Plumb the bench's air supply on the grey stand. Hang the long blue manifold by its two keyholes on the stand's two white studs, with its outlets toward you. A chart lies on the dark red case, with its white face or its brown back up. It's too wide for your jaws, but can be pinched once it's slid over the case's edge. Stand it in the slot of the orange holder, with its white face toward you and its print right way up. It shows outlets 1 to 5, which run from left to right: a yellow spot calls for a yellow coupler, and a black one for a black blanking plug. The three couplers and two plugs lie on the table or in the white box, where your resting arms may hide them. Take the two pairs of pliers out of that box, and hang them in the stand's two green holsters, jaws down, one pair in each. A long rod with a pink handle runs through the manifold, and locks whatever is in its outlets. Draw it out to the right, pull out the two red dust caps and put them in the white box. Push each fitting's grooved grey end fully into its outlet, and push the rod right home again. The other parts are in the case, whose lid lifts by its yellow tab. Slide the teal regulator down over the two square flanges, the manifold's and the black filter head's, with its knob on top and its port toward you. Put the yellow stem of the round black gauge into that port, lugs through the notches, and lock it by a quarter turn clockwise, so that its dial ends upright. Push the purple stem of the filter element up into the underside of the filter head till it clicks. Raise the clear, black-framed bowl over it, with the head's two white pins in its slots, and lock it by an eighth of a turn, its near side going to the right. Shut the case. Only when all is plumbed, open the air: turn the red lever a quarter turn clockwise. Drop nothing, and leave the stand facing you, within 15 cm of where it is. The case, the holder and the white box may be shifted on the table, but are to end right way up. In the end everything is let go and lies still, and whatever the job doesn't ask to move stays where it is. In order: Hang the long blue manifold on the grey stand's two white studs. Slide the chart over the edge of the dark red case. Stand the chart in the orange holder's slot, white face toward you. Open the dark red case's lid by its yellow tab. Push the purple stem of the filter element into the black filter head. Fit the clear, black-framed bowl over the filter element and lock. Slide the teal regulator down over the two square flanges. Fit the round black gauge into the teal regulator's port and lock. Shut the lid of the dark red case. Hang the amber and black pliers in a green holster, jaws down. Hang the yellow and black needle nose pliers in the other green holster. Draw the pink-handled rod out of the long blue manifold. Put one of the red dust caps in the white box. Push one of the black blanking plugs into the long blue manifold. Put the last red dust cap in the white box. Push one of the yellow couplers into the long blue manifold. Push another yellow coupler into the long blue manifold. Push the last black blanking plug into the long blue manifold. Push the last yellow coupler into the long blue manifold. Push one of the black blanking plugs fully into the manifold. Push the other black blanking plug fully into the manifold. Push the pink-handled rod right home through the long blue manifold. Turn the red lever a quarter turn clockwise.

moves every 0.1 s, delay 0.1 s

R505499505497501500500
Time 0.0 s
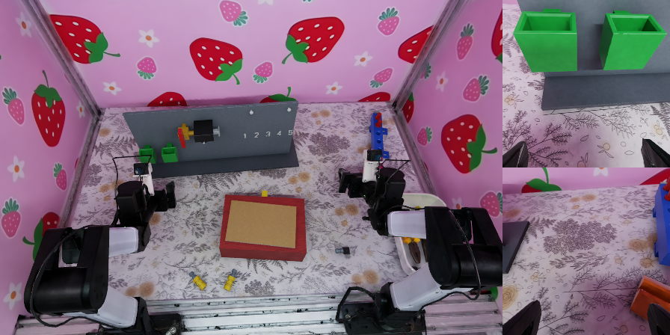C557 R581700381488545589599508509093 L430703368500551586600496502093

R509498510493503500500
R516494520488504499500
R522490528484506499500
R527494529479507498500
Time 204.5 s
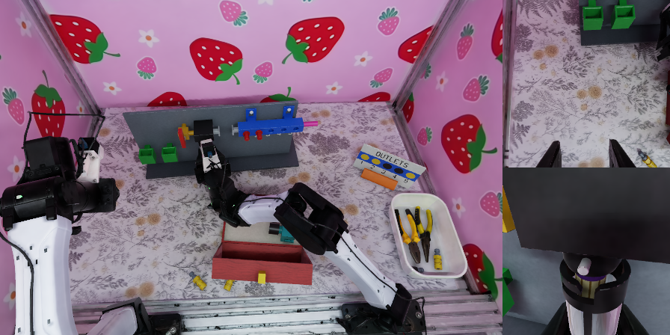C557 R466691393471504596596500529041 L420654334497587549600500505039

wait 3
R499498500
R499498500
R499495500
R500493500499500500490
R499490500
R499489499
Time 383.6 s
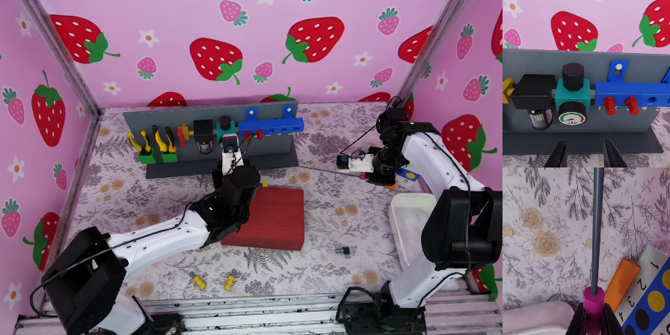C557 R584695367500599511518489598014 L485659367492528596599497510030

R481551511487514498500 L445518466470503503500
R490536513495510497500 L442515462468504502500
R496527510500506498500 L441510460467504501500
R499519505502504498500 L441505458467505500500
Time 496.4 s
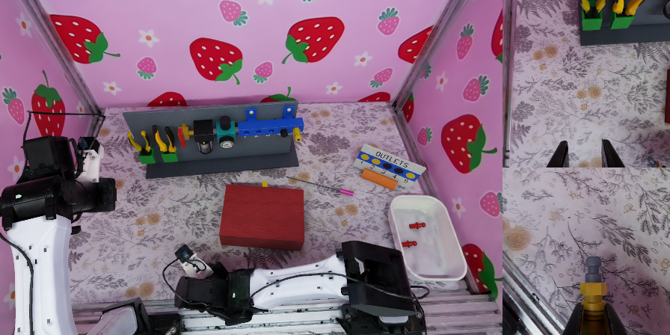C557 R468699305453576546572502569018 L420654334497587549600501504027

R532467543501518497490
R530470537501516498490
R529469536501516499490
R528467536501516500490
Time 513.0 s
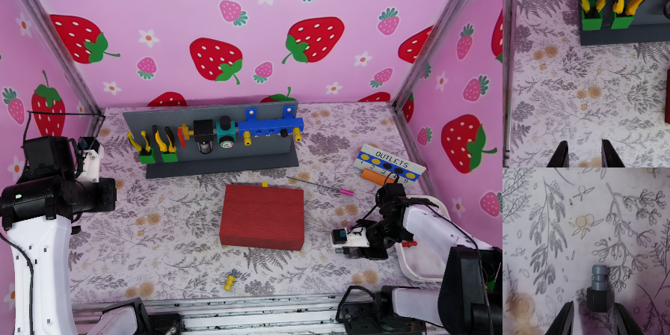C557 R570713321463593496494502600036 L420654334497587549600501504027

R497510506
R498507506502502500500
R499505506
R500503506
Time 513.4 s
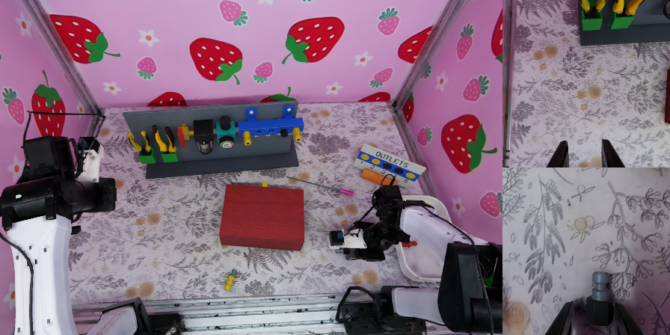C557 R569715321463593496494502600036 L420654334497587549600501504027

R500503505
R500503505
R500503504
R500502504
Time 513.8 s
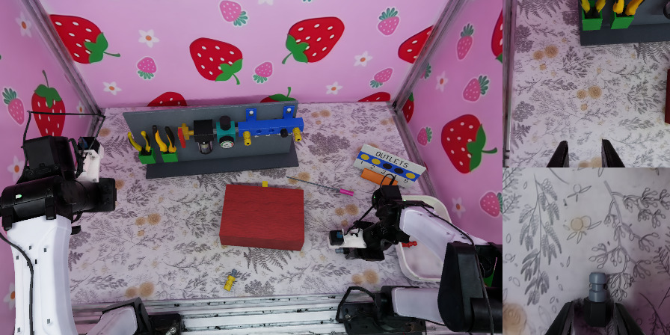C557 R569716322463593498495501600036 L420654334497587549600501504027

R500501502
hold
hold
hold
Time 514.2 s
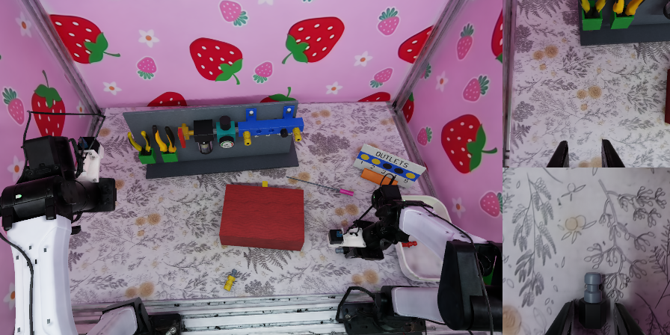C557 R569716322463593498496500600036 L420654334497587549600501504027

hold
R500500500500500500463
R500500500500500500463
R500500500500500500480
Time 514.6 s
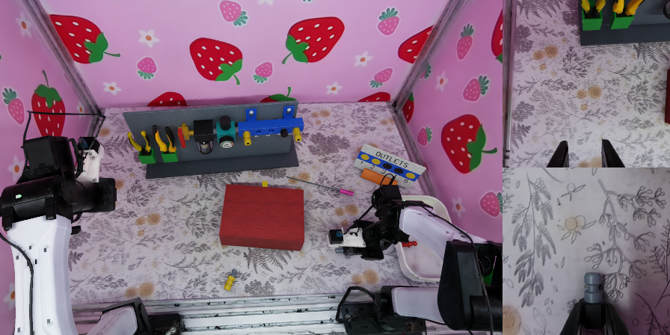C557 R569716322463593498496500600020 L420654334497587549600501504027

R500500500500500500480
R500500500500500500480
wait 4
R500496500
R500491500
R500479500
R500467500
R499455510501504498490
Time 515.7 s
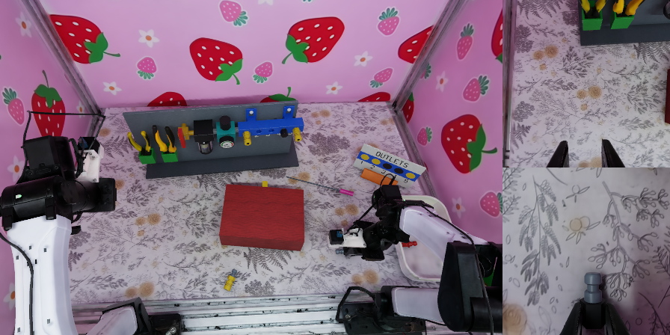C557 R569713322462593498496500600020 L420654334497587549600501504027

R498450514499508496490
R494455528496519491490
R493462539494529487490
R489469549495537485490
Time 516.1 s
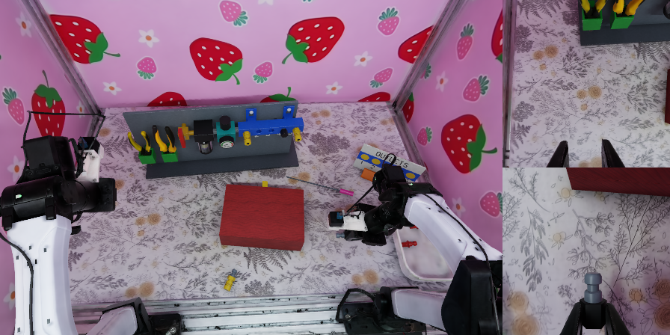C557 R565698331466594503506499600020 L420654334497587549600501504027

R487474554497543485490
R482474555501546487490
R479473556504548489490
R473472554508549493490
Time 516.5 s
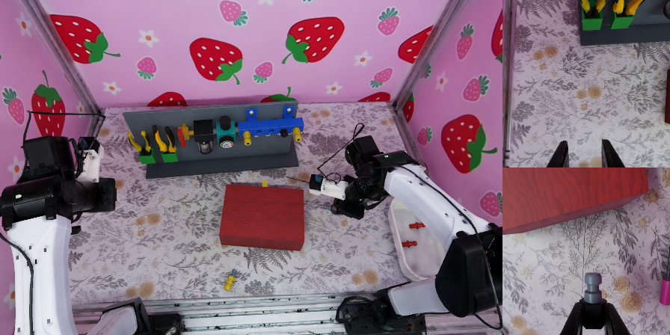C557 R556690347479597511541499591020 L420654334497587549600501504027

R470471553510549495490
R464470550513548499490
R461469550515548502490
R457469545516547506490
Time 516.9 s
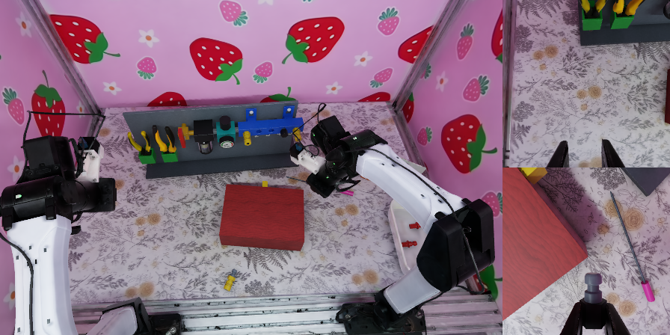C557 R541683360488596524574492567020 L420654334497587549600501504027

R454468543518546509490
R451468540519545512490
R449467539520544515490
R464471543517535513490
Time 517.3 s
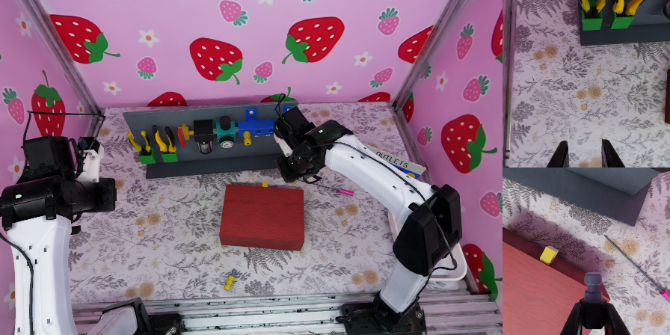C557 R523677367491592538594495534020 L420654334497587549600501504027

R478476547515527510490
R494481546512519505490
R502485543509513502490
R506487534508508500490
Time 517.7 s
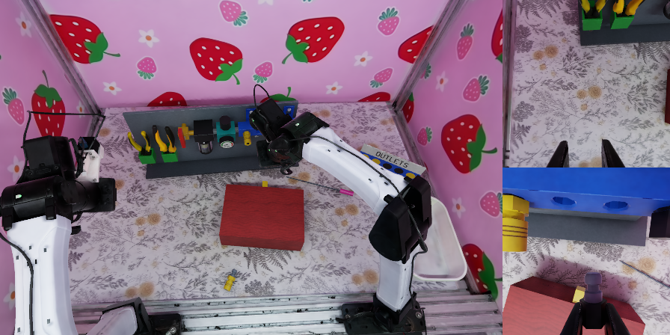C557 R515674377491589546599501516020 L420654334497587549600501504027

R507488527507506499490
R507489518506504499490
R505489516506503499490
R506489514506503499490
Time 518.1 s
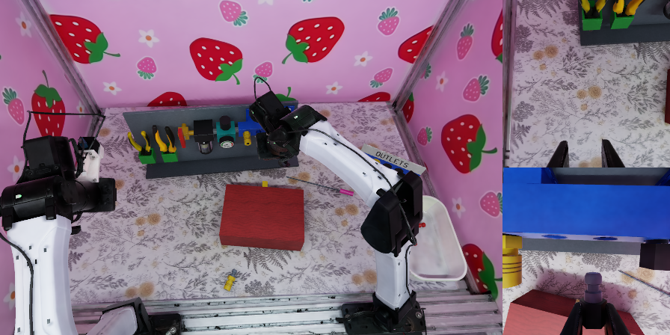C557 R515674380492588546599502514020 L420654334497587549600501504027

R505489514506503499490
R505489514506503499490
R505489514506503499490
R505491512506503499490
R503494509504502499490
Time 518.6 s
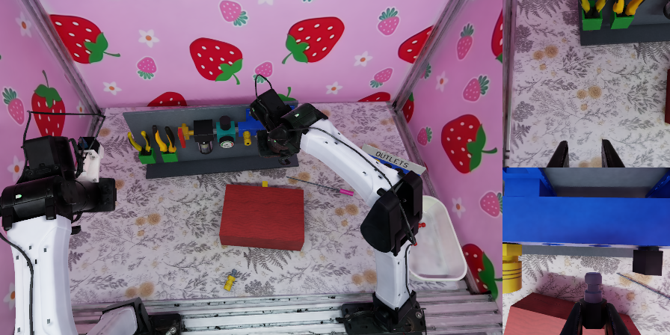C557 R516672382493587549599501512020 L420654334497587549600501504027

R501496506503501499490
R499497504
R499499502
R498499501
